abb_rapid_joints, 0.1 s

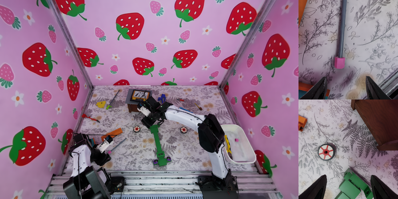R joints 47 120 99 -42 -1 -5, 352 76 98, 30 36 -88, 78 -62 1, 74. L joints 34 60 27 -55 21 73, 146 327 35, 21 -29 -93, -65 -75 9, 63. Camera -122 61 885, 64 0 -77, -1 -100 -1
T_ROB_R: MoveAbsJ [47.1,120.5,99.1,-41.8,-1.2,-5.1], vmax, fine, tool0;
T_ROB_R: g_MoveTo 74.2;
T_ROB_L: MoveAbsJ [34.2,59.7,26.8,-54.6,21.3,73.5], vmax, fine, tool0;
T_ROB_L: g_MoveTo 62.5;

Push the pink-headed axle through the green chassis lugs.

T_ROB_R: MoveAbsJ [49.8,124.7,102.1,-40.2,-2.2,-6.0], vmax, fine, tool0;
T_ROB_R: g_MoveTo 74.7;
T_ROB_L: MoveAbsJ [40.2,59.4,27.8,-55.9,29.3,84.2], vmax, fine, tool0;
T_ROB_L: g_MoveTo 61.8;
